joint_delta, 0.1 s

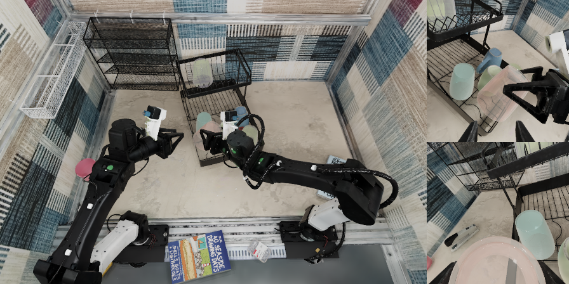R joints 57 84 50 18 20 32, 303 37 225, 79 55 -27, 41 -80 -44, 71. L joints -14 47 50 -27 30 -6, 255 149 286, 62 -69 -38, -61 -72 31, 36. Camera -156 28 920, 51 0 -86, -2 -100 -2

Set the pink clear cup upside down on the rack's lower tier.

R496551546413511388459 L497513547412438598501
